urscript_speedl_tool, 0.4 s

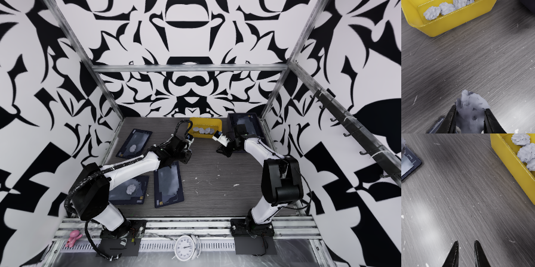R 112 700 427, -60 76 25, 50 12 86, 20. L -73 689 399, 33 78 54, 84 2 -55, 32. Camera 801, 0 78 62, 100 -1 0

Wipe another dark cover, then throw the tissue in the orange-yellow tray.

speedl(in_tool([0.000, 0.000, 0.000, 0.00, 0.00, 0.00]), a=5) # right
rq_move(200) # right
speedl(in_tool([0.085, -0.037, 0.077, 0.02, 0.23, -0.02]), a=5) # left
rq_move(255) # left
